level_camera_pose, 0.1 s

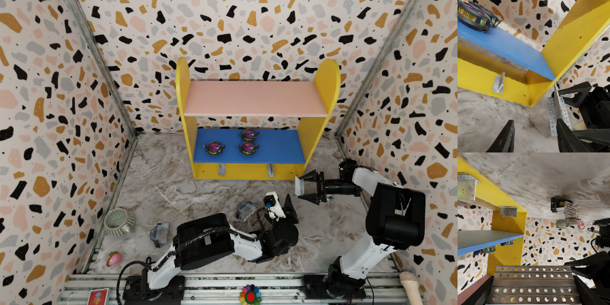R 294 738 435, -89 41 20, -17 11 -98, 75. L 208 717 380, 23 5 97, 80 -57 -17, 40. Camera 880, 1 77 64, 100 -1 0
R573685359411541520483511402075 L552679345523505597580443483040

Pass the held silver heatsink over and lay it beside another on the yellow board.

R573685359411542520483510402068 L555681341524500597575437482040
